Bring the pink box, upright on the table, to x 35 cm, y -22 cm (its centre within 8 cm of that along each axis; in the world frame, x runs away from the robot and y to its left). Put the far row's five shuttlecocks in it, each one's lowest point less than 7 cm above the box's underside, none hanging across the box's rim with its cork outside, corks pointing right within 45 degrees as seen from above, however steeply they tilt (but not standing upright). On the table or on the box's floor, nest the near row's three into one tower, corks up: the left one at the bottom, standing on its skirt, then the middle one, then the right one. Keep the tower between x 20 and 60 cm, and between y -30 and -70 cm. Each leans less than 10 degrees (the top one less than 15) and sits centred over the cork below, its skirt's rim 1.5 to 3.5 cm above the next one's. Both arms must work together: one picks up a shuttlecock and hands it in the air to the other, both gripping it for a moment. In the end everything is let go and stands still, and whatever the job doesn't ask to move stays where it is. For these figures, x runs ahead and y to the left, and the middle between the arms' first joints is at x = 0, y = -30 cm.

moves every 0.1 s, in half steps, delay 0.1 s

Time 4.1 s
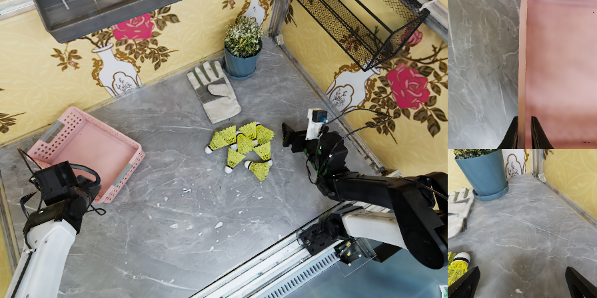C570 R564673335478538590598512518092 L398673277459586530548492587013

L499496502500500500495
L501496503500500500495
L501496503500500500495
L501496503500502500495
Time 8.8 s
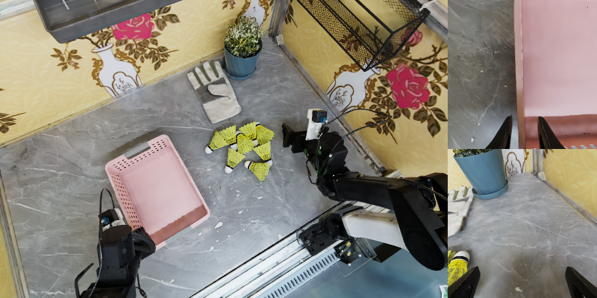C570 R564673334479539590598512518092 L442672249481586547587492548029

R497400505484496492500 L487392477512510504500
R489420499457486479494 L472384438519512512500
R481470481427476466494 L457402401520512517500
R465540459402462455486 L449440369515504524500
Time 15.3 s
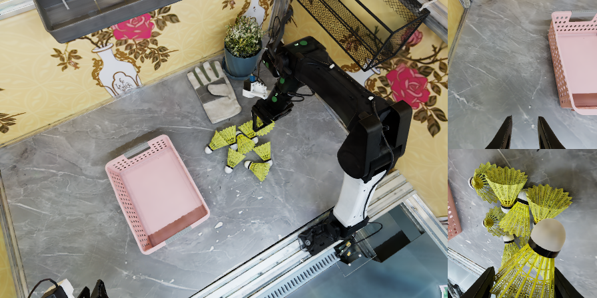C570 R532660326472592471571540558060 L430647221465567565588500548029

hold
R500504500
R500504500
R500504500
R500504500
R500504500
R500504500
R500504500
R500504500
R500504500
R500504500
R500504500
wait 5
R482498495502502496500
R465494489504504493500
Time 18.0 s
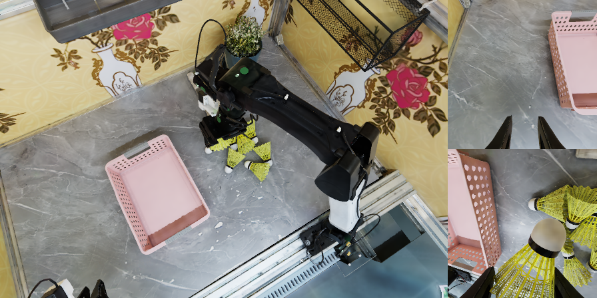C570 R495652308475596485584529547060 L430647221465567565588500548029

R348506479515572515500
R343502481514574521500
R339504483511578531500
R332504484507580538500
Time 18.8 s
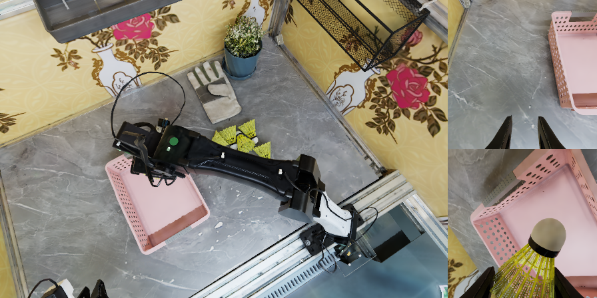C570 R449656289452587507587549491060 L430647221465567565588500548029

R377554506480584542500
R413580515478580529500
R450592526486562518500
R467592528493546512500
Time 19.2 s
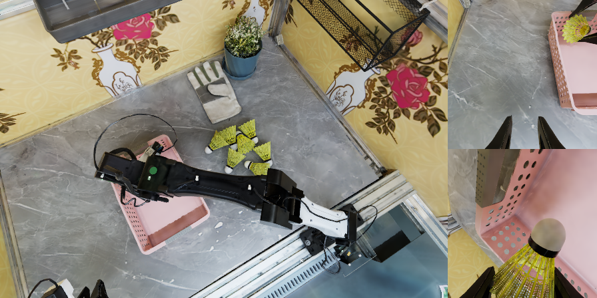C570 R433668284444582515570556456060 L430647221465567565588500548029

R478572529502530510500
R480556526506520510500
R481532524509512509500
R483516523510510507500
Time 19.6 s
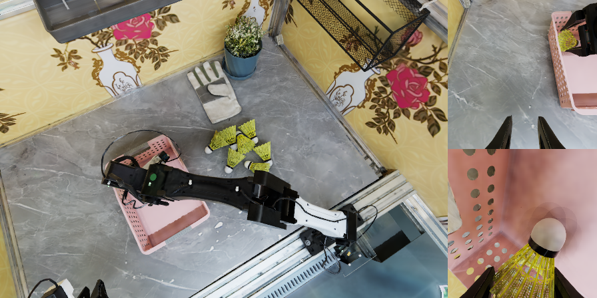C570 R432679285445582518563554445060 L430647221465567565588500548029

R484508521510508507500
R489510521511508506500
R490512519510508503514
R492510519510508503511
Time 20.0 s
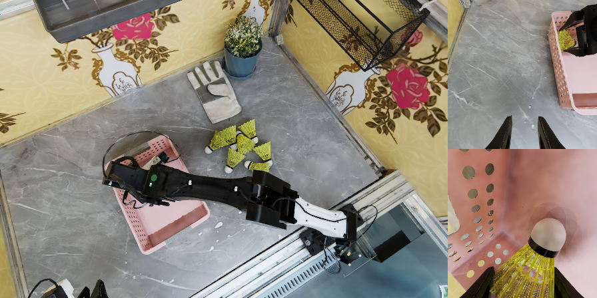C570 R431679285444580519562556445062 L430647221465567565588500548029

R493508517508506502506
R493504512506504501500
R496504507
R498500504
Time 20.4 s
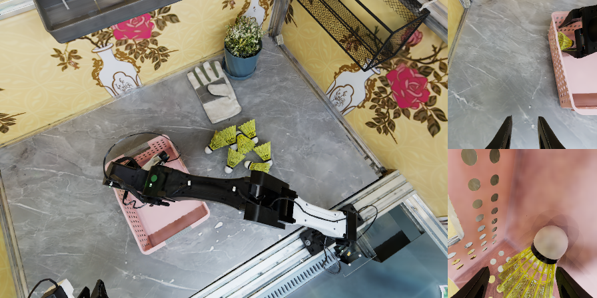C570 R430681287444579523560558445071 L430647221465567565588500548029

R497492501
R496488500
R496488498
R498492499
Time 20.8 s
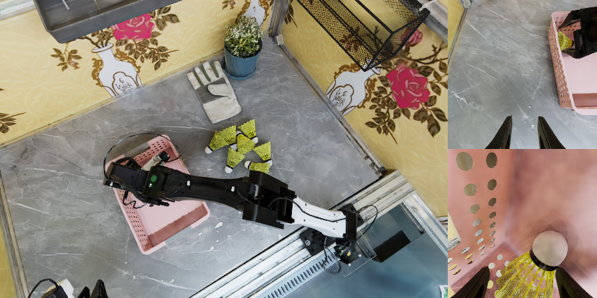C570 R430681288444579524559559445071 L430647221465567565588500548029

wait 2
R507482495
R513464493
R530422486501496498500
R546380481501494498500
R570348487508480493500
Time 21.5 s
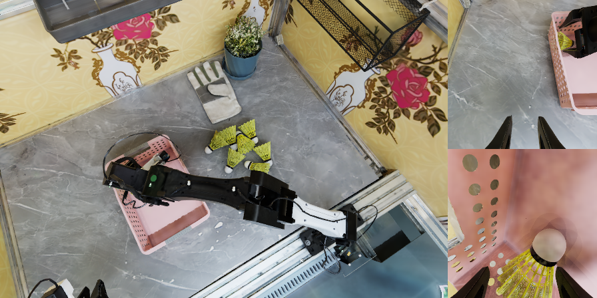C570 R431679288445580524560558445071 L430647221465567565588500548030

R587338494515464490500
R621374514522450480500
R649420535525442470500
R669458557525440466505
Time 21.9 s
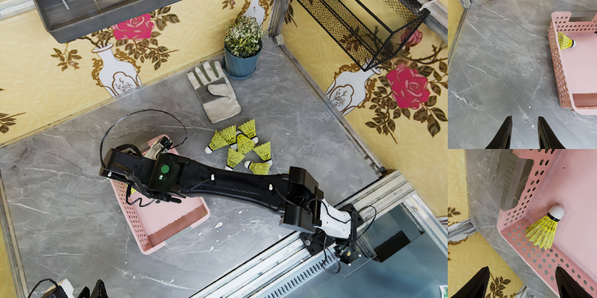C570 R443654288443579522568561459071 L430647221465567565588500548030

R669468561526436468505
R666474553524434472500
R661476546524434476500
R659486545522436480500
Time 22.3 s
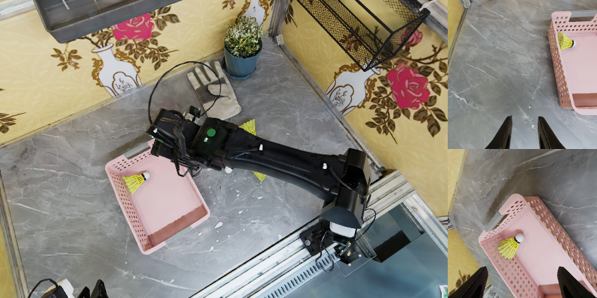C570 R469650302451585520584552484075 L430647221465567565588500548030

R659496545521438482500
R657512544517440484500
R652522541518440487500
R645540538517442489500
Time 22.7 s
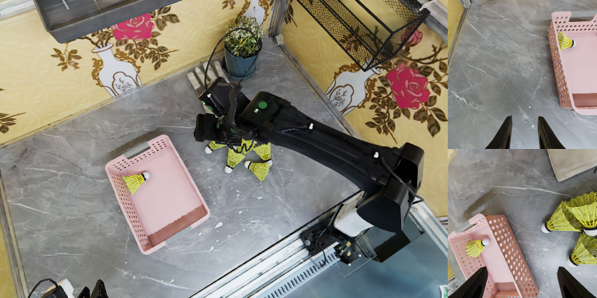C570 R496650314456588518590543509075 L430647221465567565588500548030

R639552537517444493500
R624556538519446499500
R615554540521450502500
R577534529520456506500
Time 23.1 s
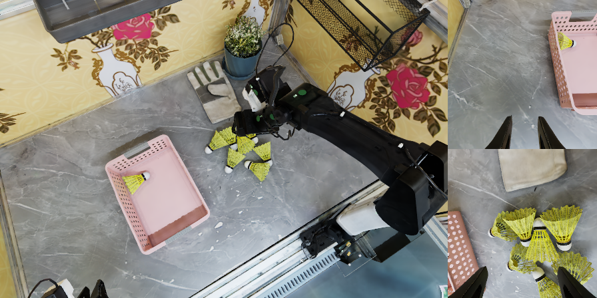C570 R522661324461591515590535527075 L430647221465567565588500548030

R547516518518462509500
R513496505514470512500
R496492491508478511500
R490490485504484509500
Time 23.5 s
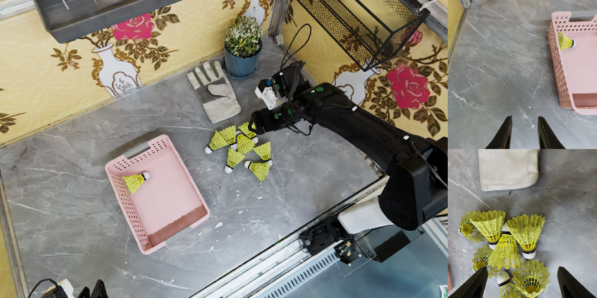C570 R532666329459590516586532540075 L430647221465567565588500548030

R492490485503490508500
R492490485500492509500
R495490484500494509500
R494490486499494506500
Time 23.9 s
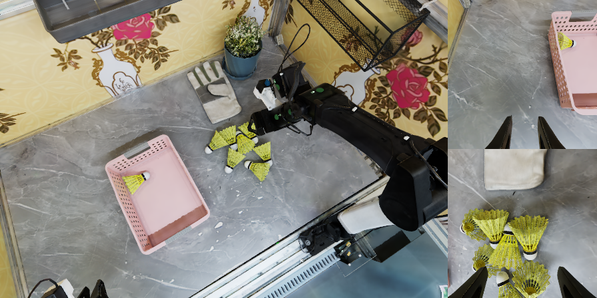C570 R531666329457589515584532544075 L430647221465567565588500548030

R496494491
R498498495
hold
hold
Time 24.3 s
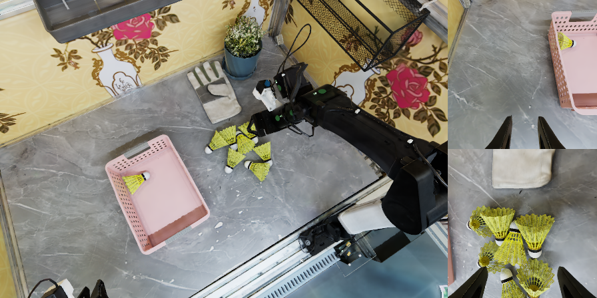C570 R530665327455588514582535546075 L430647221465567565588500548030

hold
hold
R500508513500492500500
R499512529501482503500
R491534547504484502500
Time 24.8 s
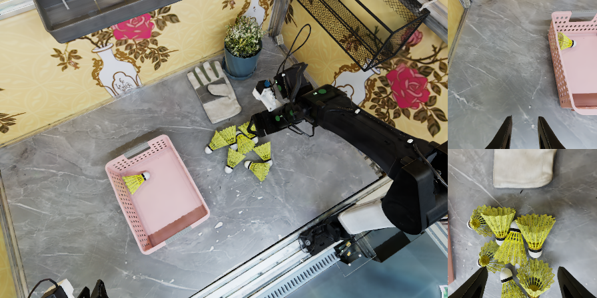C570 R530665328454588514581535548075 L430647221465567565588500548030

R482552560506490501500
R472568549504494500500
R466568543
R464560533
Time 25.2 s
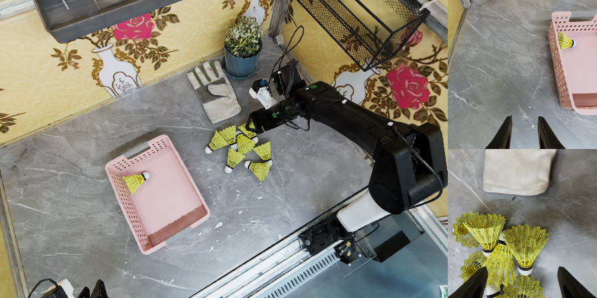C570 R529673334454588512578535551075 L430647221465567565588500548030

R468556522502500501500
R472550510
R479548505495502497500
R490540502495504497500
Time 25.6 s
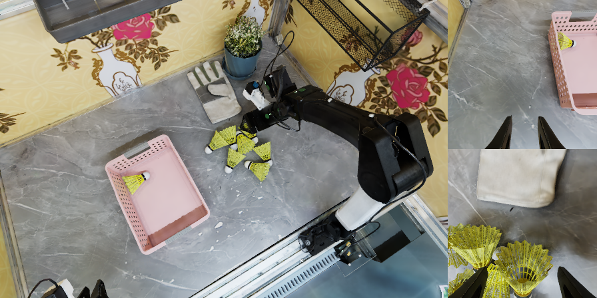C570 R525679336452587513577534554075 L430647221465567565588500548030

R496532500495504497500
R497524501495504497500
R497522501495504497500
R497520501495504497495
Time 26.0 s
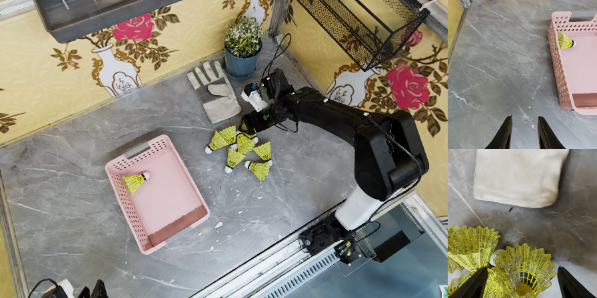C570 R525681336452587512577535554075 L430647221465567565588500548030

R497520501495504497495
R497520501495504497494
R496518503496504498494
R498510504498502499494
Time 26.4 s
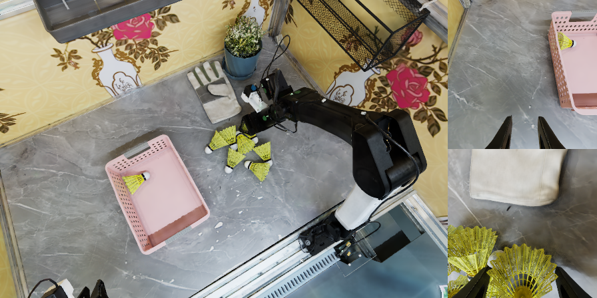C570 R524683336453588511578535552068 L430647221465567565588500548030

R499500506501502498494
R499498506503500499494
R500498504503500499494
R500496504503500499494
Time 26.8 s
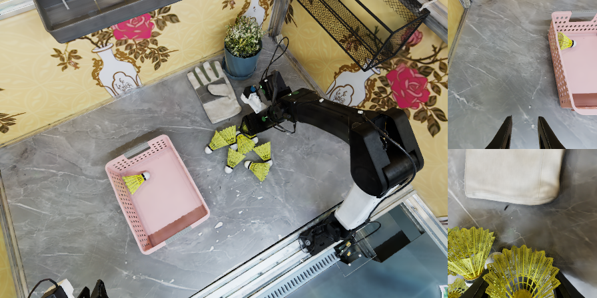C570 R524684336453588510578535551060 L429647221465567565588500548030

R500496504503500499495
R500496504502500501495
R499480502500500500507
R499462502
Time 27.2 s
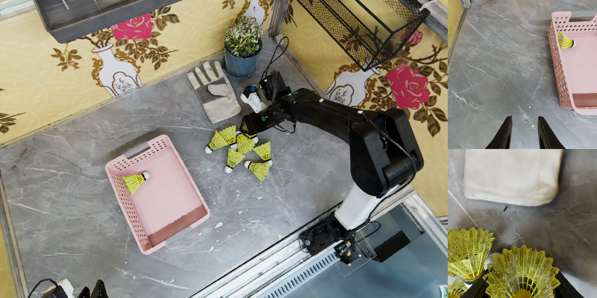C570 R524683336454588511578535551059 L429647221465567565588500548030

R492414494
R490376481
R481366467
R478372457
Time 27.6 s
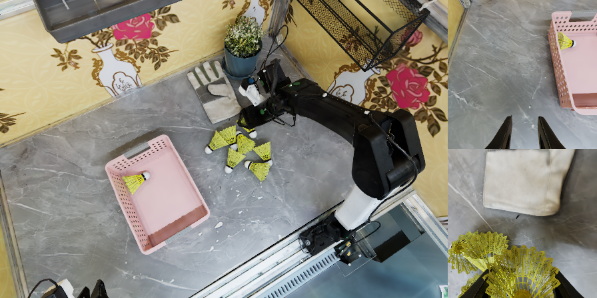C570 R521672338453588512578535552059 L429647221465567565588500548030

R494424456495502497500
R508470463491502495500
R518496474489504494500
R516496483493504496500
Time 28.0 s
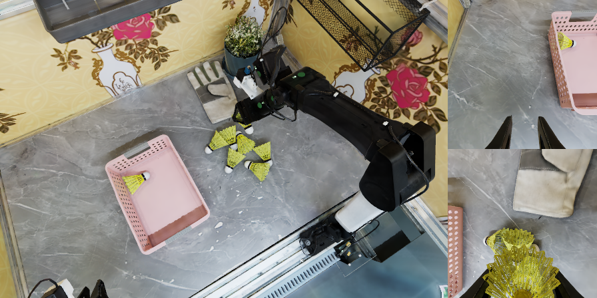C570 R517660334452587512577535554059 L429647221465567565588500548030

R513492489
R512492490
R509490491
R505490494
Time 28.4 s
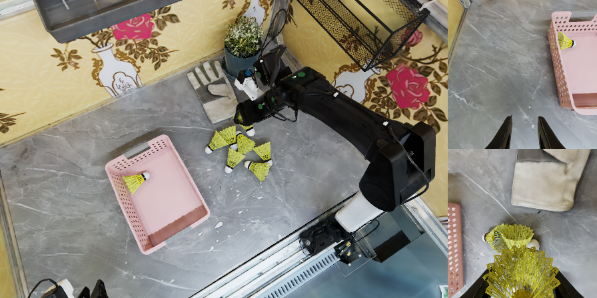C570 R518661333454588510578535552059 L429647221465567565588500548030

R505492496
R502498496
R501504498
R501506498
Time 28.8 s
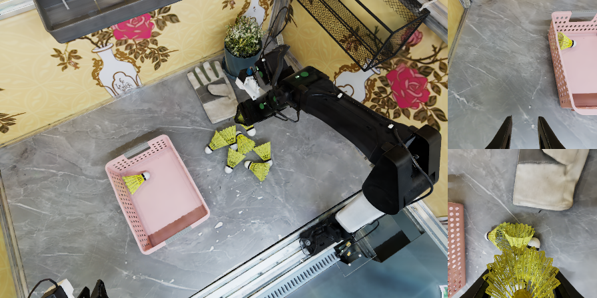C570 R519659332453588511578535552059 L429647221465567565588500548030

R501506498
R501506498
R500504500
hold
hold
